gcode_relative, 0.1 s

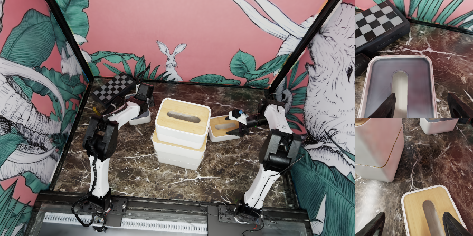R 378 -246 147, 3 81 -58, 100 -1 3, 74. L 537 206 97, 68 21 -70, 29 -96 0, 70. Camera -94 -4 988, 51 1 -86, 6 -100 3

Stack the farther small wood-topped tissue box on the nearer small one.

T1 G91 G1 X1.3 Y-1.4 Z-5.2 A-0.4 B0.1 C0.4 S74.3
T2 G91 G1 X0.0 Y0.0 Z0.0 A0.0 B0.0 C0.0 S70.2
